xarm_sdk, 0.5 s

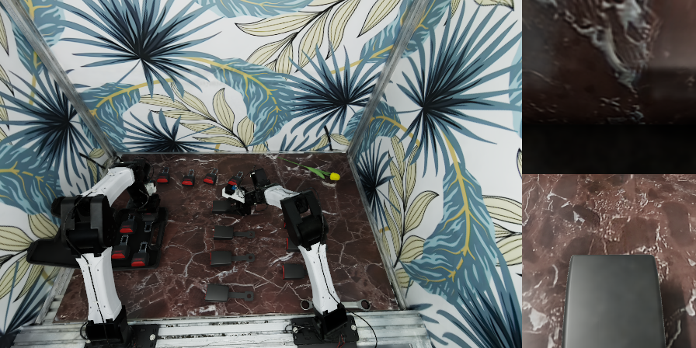R 438 9 20, 0 86 -51, 100 0 0, 48. L 401 313 27, -14 -1 -99, 3 -100 0, 53. Camera -74 -72 894, 61 -6 -79, -4 -100 4
right.set_servo_cartesian([438.0, 8.7, 20.4, -179.9, -59.5, 90.1])
right.set_gripper_position(435)
left.set_servo_cartesian([400.7, 313.2, 27.2, 179.8, 8.1, 1.5])
left.set_gripper_position(486)

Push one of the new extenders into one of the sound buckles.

right.set_servo_cartesian([438.2, 9.0, 20.4, -179.9, -59.5, 90.6])
right.set_gripper_position(31)
left.set_servo_cartesian([402.4, 306.7, 78.2, 179.9, 8.2, 6.1])
left.set_gripper_position(110)
